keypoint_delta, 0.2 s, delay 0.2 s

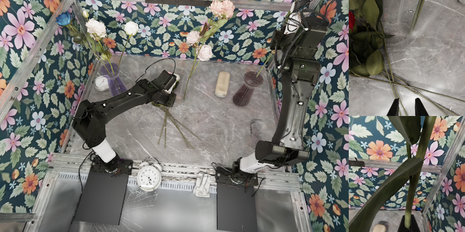R 395 432 582, 17 18 97, 98 -14 -14, 3. L -14 790 502, 31 88 37, 89 -13 -43, 20. Camera 946, 1 89 46, 100 -1 0

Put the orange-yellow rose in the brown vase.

R506505511506495499498496500 L511541545442530452445523434
